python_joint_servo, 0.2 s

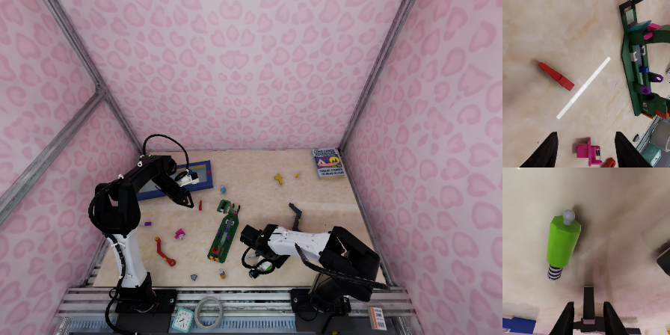R joints 56 86 43 -52 19 -75, 159 -169 30, 22 -25 -94, 75 66 0, 28. L joints -2 119 94 -76 29 40, 351 209 88, -21 -48 -85, -58 -65 50, 56. Camera -114 -80 884, 64 1 -77, 0 -100 -2
right.servo_j([0.975, 1.498, 0.743, -0.902, 0.337, -1.305])
right.gripper.move(0.028)
left.servo_j([-0.042, 2.084, 1.649, -1.330, 0.510, 0.697])
left.gripper.move(0.056)

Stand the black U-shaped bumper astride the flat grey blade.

right.gripper.move(0.025)
left.gripper.move(0.055)
